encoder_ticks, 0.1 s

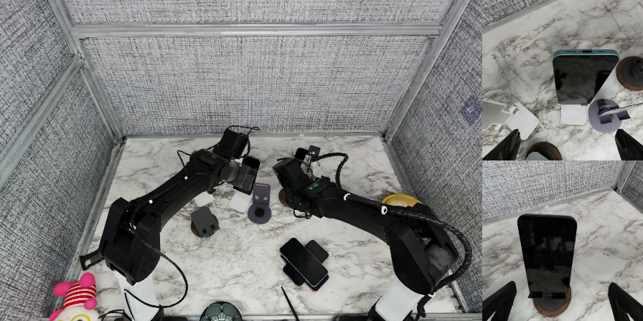R joints 37 98 66 -18 47 43, 409 -149 172, 80 -32 -51, -39 -92 -3, 91. L joints -32 103 87 -39 -8 -5, 411 75 180, 55 -18 -81, -40 -91 -7, 91. Camera -140 57 896, 64 0 -77, -1 -100 -1
2471,3160,2800,1849,2581,2534,91,1685,3225,3041,1605,1954,1997,91

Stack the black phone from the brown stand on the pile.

2490,3193,2832,1846,2618,2558,92,1694,3193,3030,1650,1959,2012,92
